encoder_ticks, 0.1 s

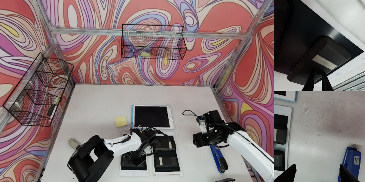R joints 11 71 51 -57 1 0, 237 -265 116, 23 3 -97, 16 -99 1, 75. L joints -51 100 60 -56 -1 5, 169 99 34, -8 9 -99, -82 -57 1, 11. Camera -87 114 894, 66 -4 -75, -3 -100 3
2169,2851,2629,1401,2056,2051,75,1464,3190,2734,1410,2042,2108,11

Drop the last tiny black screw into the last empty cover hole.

2169,2851,2629,1401,2056,2051,75,1465,3110,2713,1412,2045,2109,11
